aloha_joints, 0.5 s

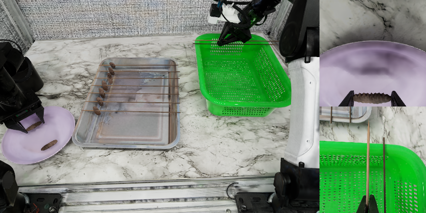R joints -4 137 132 -76 -33 -90, 500 -242 128, 16 53 -83, 99 -7 15, 2. L joints 10 85 48 -54 -1 -35, 219 343 40, -2 0 -100, 71 -71 -1, 45. Camera -124 -39 500, 66 2 -75, 0 -100 -2
[0.168, 1.478, 0.832, -0.948, -0.012, -0.619, 0.49, -0.061, 2.389, 2.302, -1.327, -0.572, -1.566, 0.02]

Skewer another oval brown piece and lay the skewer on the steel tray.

[0.159, 1.474, 0.828, -0.944, -0.023, 0.328, 0.48, -0.026, 2.280, 2.288, -1.418, -0.565, -1.506, 0.00]
